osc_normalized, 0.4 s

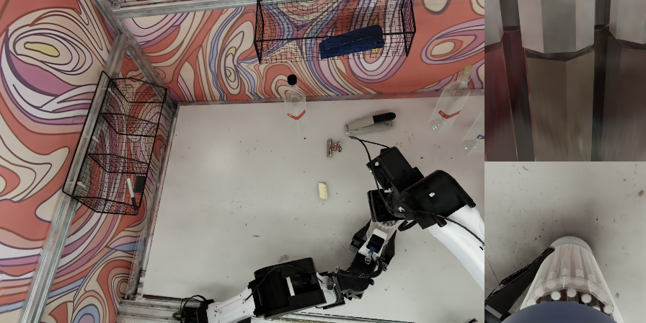R 278 -138 256, 29 6 -95, 17 -99 -1, 63. L 272 -143 82, 89 -46 -1, -46 -89 -2, 60. Camera -7 2 1064, 43 23 -88, 10 -97 -21

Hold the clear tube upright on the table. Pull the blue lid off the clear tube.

[-0.001, 0.000, 0.004, 0.000, 0.000, 0.000, -0.03, -0.001, 0.002, 0.001, 0.000, 0.000, 0.000, 0.04]
